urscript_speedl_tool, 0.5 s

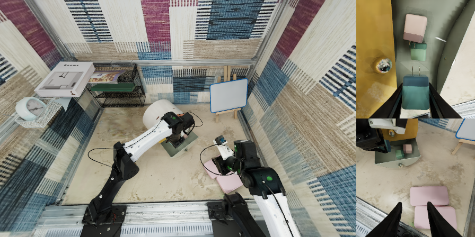R 183 590 239, -28 77 57, 89 -1 45, 50. L -32 671 368, -8 98 20, 68 20 -71, 41. Camera 800, -1 78 63, 100 1 0

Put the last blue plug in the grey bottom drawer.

speedl(in_tool([0.000, 0.000, -0.001, -0.01, 0.00, 0.00]), a=5) # right
rq_move(113) # right
speedl(in_tool([0.003, 0.001, 0.000, -0.01, 0.02, 0.00]), a=5) # left
rq_move(172) # left
